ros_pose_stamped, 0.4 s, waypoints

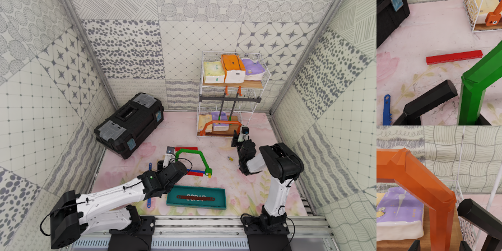R 463 -247 121, 100 -4 -8, -4 -100 -1, 39. L 239 134 171, 82 -5 -57, -9 -100 -4, 61. Camera -119 62 894, 63 -1 -78, 0 -100 1
right_pose: {position: {x: 0.4632, y: -0.2469, z: 0.1211}, orientation: {x: 0.736, y: -0.018, z: 0.677, w: 0.013}}
right_gripper: {position: 0.0395}
left_pose: {position: {x: 0.2387, y: 0.1342, z: 0.1711}, orientation: {x: 0.886, y: -0.049, z: 0.462, w: 0.004}}
left_gripper: {position: 0.0609}

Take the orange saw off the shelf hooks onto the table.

right_pose: {position: {x: 0.4658, y: -0.2466, z: 0.1212}, orientation: {x: 0.731, y: -0.014, z: 0.682, w: 0.011}}
right_gripper: {position: 0.0399}
left_pose: {position: {x: 0.2384, y: 0.1342, z: 0.1712}, orientation: {x: 0.887, y: -0.049, z: 0.459, w: 0.007}}
left_gripper: {position: 0.0195}
